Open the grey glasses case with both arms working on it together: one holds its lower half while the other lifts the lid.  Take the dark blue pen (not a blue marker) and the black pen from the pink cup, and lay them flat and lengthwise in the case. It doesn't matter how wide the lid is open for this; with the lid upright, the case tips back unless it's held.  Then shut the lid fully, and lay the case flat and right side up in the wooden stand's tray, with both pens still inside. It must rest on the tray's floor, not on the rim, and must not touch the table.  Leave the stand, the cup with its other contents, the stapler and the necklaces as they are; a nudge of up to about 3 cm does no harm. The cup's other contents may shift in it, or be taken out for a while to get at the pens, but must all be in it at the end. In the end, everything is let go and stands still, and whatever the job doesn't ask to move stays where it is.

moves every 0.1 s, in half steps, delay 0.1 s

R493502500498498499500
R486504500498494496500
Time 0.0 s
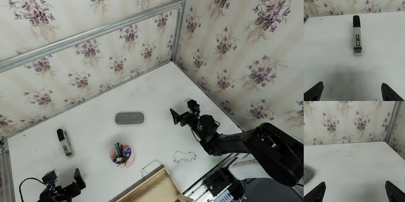C558 R533658342452517586587503549096 L406671261457551574588503548096

R466508502495486492500
R447508505496478488500
R424510505493468484500
R411518499491460480500
R406526492489454477500
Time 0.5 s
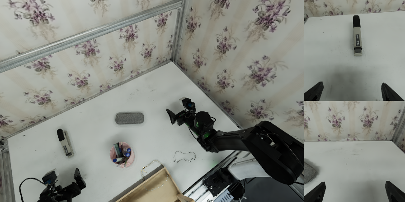C558 R527660343445522581583500556096 L406671261457551574588503548096

R407530487488452474500
R408532481486450473495
R413532477486450473495
R419532476485450474495
R425534473484450473500
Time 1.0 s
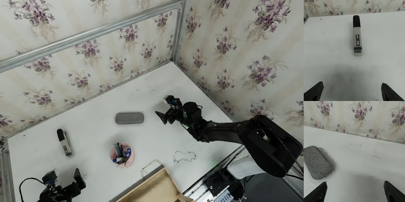C558 R509663342429535562564495577091 L406671261457551574588503548096

R431536474484450473500
R436536474484448473500
R446536474485448472500
R452534471485448472500
R463528468485448472500
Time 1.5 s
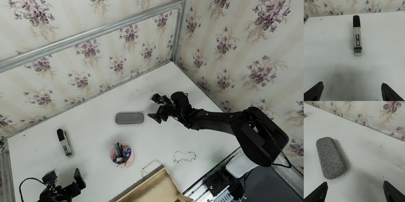C558 R497666341422550537540494591090 L406671261457551574588503548096

R470524465484446473500
R477524462484446473500
R479524459483446475500
R481534458482456480500
R482538461483466485500
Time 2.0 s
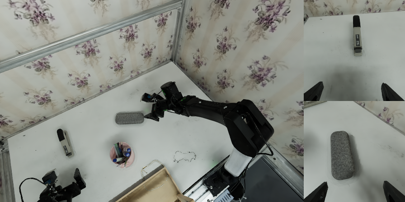C558 R489668339423562512512495599090 L406671261457551574588503548096

R485540463486474489500
R484532469490480494500
R480518476492482497500
R480508483494486501500
R480506487494488501500
